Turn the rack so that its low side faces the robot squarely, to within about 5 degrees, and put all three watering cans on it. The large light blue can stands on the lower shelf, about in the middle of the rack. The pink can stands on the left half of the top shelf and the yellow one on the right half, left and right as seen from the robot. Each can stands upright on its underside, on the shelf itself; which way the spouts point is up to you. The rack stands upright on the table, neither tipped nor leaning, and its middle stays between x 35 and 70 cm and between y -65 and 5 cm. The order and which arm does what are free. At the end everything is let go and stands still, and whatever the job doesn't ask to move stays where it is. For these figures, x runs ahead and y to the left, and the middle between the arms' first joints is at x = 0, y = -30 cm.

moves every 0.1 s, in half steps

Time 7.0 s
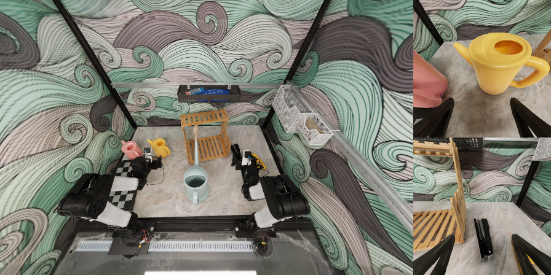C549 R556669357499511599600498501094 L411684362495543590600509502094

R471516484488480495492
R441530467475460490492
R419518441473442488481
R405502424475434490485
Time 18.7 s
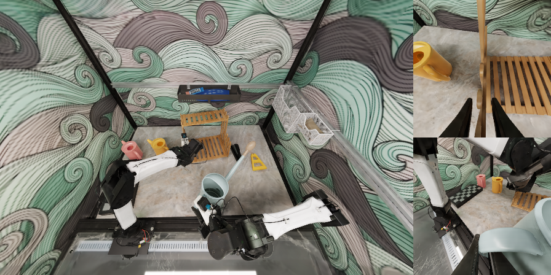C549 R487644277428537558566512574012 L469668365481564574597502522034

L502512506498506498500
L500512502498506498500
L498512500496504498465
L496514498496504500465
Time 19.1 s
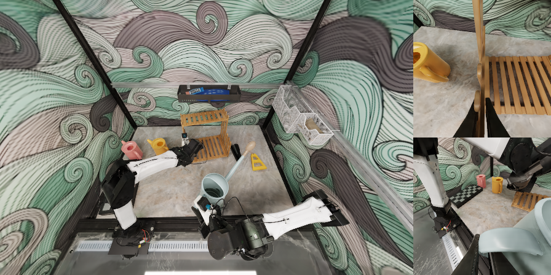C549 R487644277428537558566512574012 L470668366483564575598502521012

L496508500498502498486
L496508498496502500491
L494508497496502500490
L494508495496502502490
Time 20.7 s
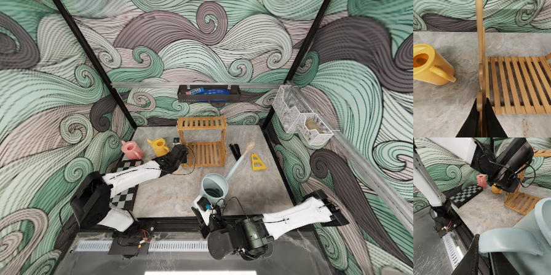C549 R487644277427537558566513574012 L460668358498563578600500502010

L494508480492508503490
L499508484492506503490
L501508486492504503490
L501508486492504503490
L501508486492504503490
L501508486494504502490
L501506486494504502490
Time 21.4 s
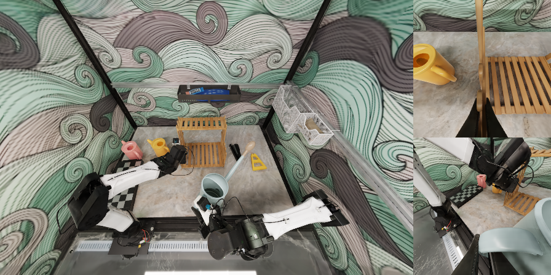C549 R487644277427537558566512574012 L459668357499563578600500501010

L501506488494504502490
L499506492
L500504496
L500504496
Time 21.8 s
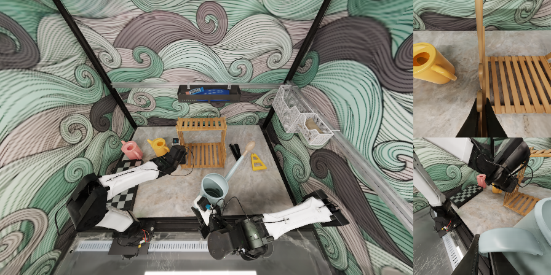C549 R487644277427537558566512574012 L459668356499564577600500501010

L500504496
L500504498
L500504498
L500504498
L500504498
L500504498
L500504498
L500504498
L500504500
L500504498498500500524
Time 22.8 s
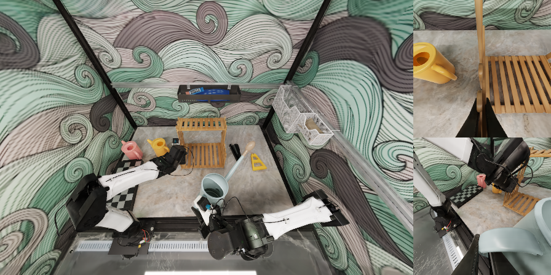C549 R487644277427537558566512574012 L459668356500565576600501500012

L500504500500500500524
L500500502502498500519
L506476522515494493500
L508468529519492490500
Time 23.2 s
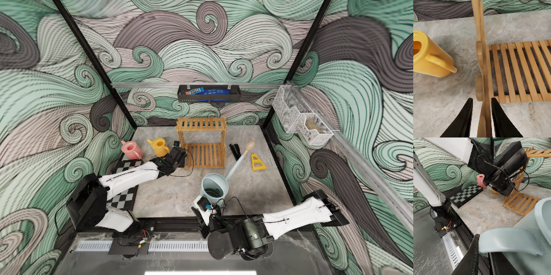C549 R487644277427537558566512574012 L458673352499571570600505496033

L508468529519492490500
R488502477498476496490 L499460508517486493500
R476504454494452495490 L489452487514482495500
R473502446490438497490 L503432468516494495500
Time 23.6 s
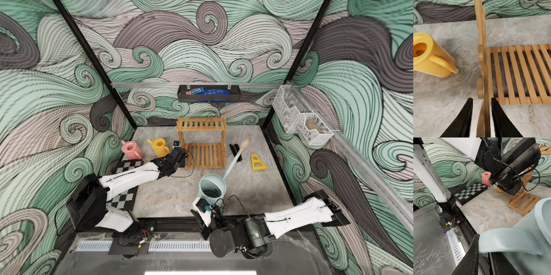C549 R486644274422539549557513581012 L458671351497569572600506499033

R474496450486434501490 L517406458517506493500
R478490452486434505490 L520398452527522488500
R480486450485432507490 L518408446531532485500
R479482446485430509490 L504434452539540485500
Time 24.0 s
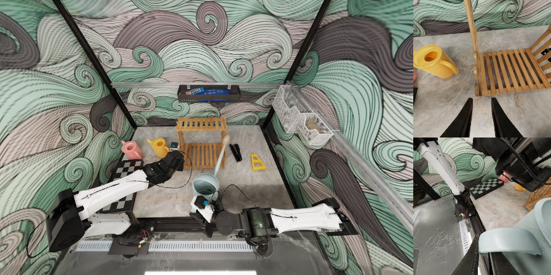C549 R485645272413542525535520592012 L460660342507561579599503489033

R482478447485428511490 L503448460545548482500
R484474449485428513490 L480452480555536483500
R486470449485428515490 L463442495565524483500
R488470451485426515490 L447436514568502476500
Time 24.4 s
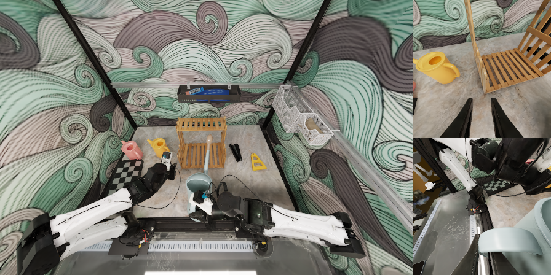C549 R484645270409542498511528595012 L452661336521545587597504475033

R490468451485422517490 L444436523568490472500
R491462487483436517490 L466452545556490473500
R488448521484450519490 L481466566546492478500
R489438565490480521490 L481492590535494483500
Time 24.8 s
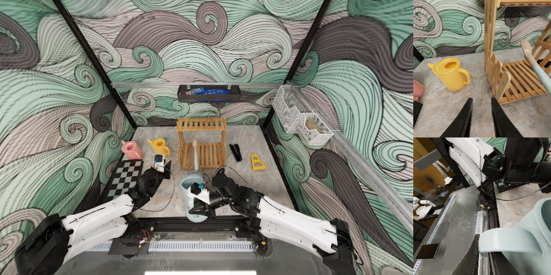C549 R483646275412541477494538592012 L444665342515529594599503483033

R495440591493502517490 L478520598525498488500
R496444601497516514490 L472528595519502488500
R491444605499522510490 L477520590521506488500
R481444604503524510490 L485500580521506488500
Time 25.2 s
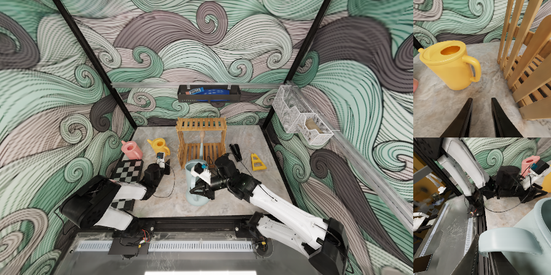C549 R483642294408539488505540591012 L435683355508536593599505489033

R476440602505524510490 L490484573523504488500
R473438607511528509490 L502458550525504488500
R471436613519530508490 L509452533523506490500
R471446615527530508490 L514452519521506492500
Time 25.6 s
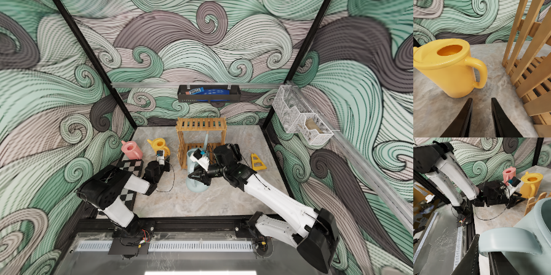C549 R480638309408539503519537591012 L434684360508533594599503490033

R474458617533530507490 L511456517517506493500
R479480606538528503490 L509460515515506493500
R482494598542524501490 L509464515516506495500
R485504584544520498490 L507468513514504495500
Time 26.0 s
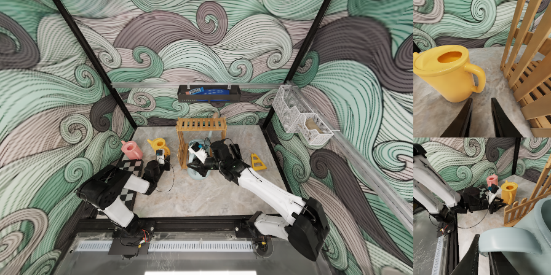C549 R478640323411541521532524592012 L435682362511529595599502488033

R488512577544518498490 L505476508510502497500
R490522571538516499490 L502488504
R490530567530514500490
R490526567524512500490
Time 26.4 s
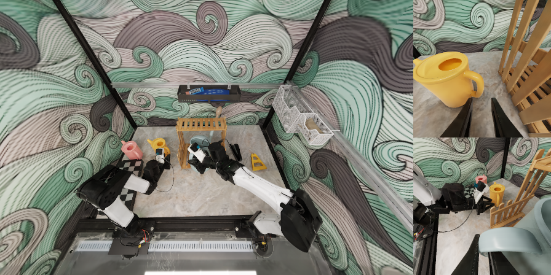C549 R477648332415542533540510591012 L435679363512526596599501487033

R490516567522510502490
R487510561522506504490
R485506555520502504490
R486506549518500504490
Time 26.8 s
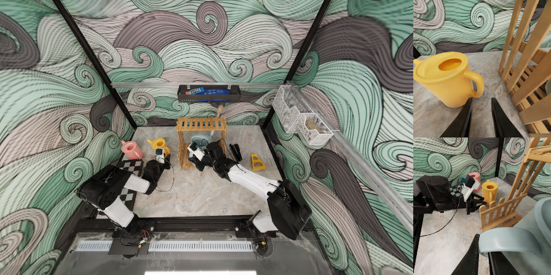C549 R477654340418543538544504590012 L435679363512526596599501487033

R488504545517498507490
R494500545515500507490
R495504543510502505490
R495498531506500505490
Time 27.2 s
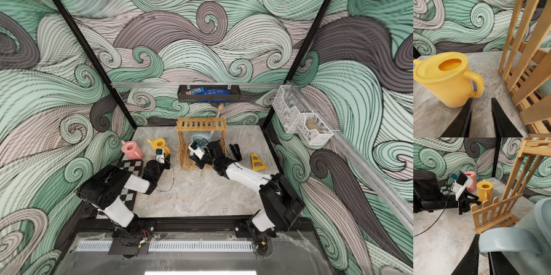C549 R477657345419541541545499589012 L435679363512526596599501487033

R494494519504500506490
R493492513
R493492511
R493492511
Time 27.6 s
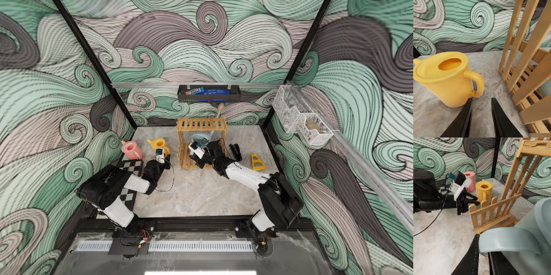C549 R477657346419541542545499589012 L435680363512526596599501487033

R493492511
R493492509
R493490507
R494490502
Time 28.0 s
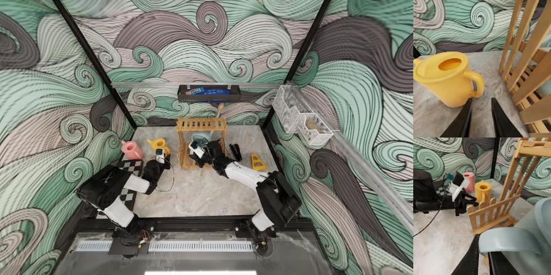C549 R477657347419540542545499589012 L435679362512526596599501487033

R494490500
R496492498
R496492498
R498494498
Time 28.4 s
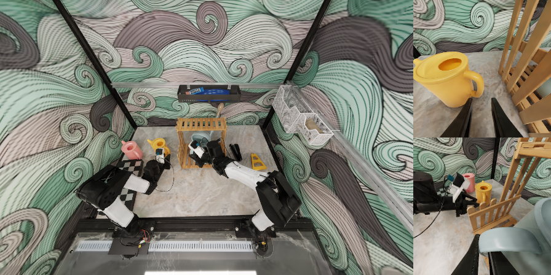C549 R476657347418539542545500589012 L435679363512526596599501487033

R498494500
R500496500
R500496500
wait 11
R500498500500500500529
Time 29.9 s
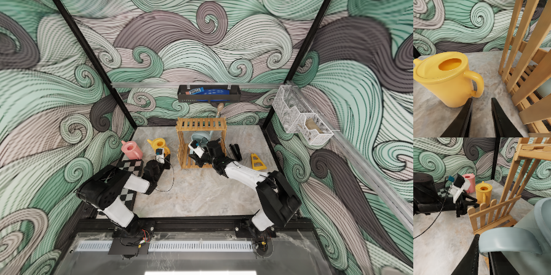C549 R476657347418539541545499589014 L435679363512526596599501487033

R500498500500500500529
R500500500500500498523
R504510496494500497500
R504514496492500497500
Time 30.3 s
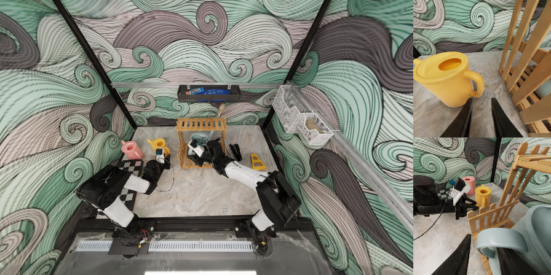C549 R476655348417536542544497590040 L435679363512526596599501487033

R504514496492502497500
R499516482492498497500
R494518472492494497500
R513508465492494497500 L503508518500502500500
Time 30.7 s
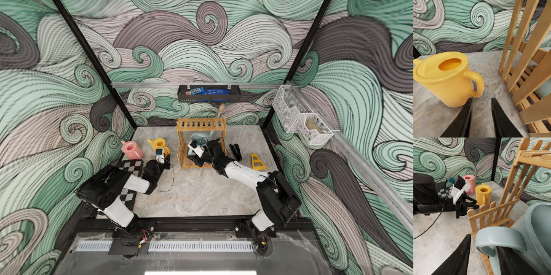C549 R476655347417538542544497590040 L435679363512526596599501488033

R533500457492494497500 L507514538500504500500
R567498460490508495500 L508522553
R592504472485522491500 L511534557
R615510464481540490500 L510532551498502500500
